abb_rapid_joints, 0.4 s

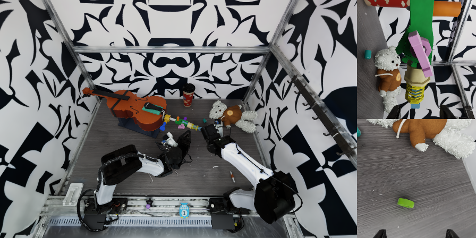R joints 26 72 49 -39 40 23, 302 -281 150, 59 -43 -68, -26 -90 34, 53. L joints -64 116 55 63 -41 -88, 321 -102 171, 92 -38 0, -1 -3 100, 35. Camera -137 -39 897, 61 -1 -79, 0 -100 1
T_ROB_R: MoveAbsJ [25.6,72.2,49.0,-39.4,40.0,22.8], vmax, fine, tool0;
T_ROB_R: g_MoveTo 52.6;
T_ROB_L: MoveAbsJ [-63.5,116.4,54.8,63.1,-41.4,-87.9], vmax, fine, tool0;
T_ROB_L: g_MoveTo 34.6;

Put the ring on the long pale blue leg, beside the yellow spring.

T_ROB_R: MoveAbsJ [28.2,70.2,31.2,-12.2,45.8,36.4], vmax, fine, tool0;
T_ROB_R: g_MoveTo 53.2;
T_ROB_L: g_MoveTo 35.1;
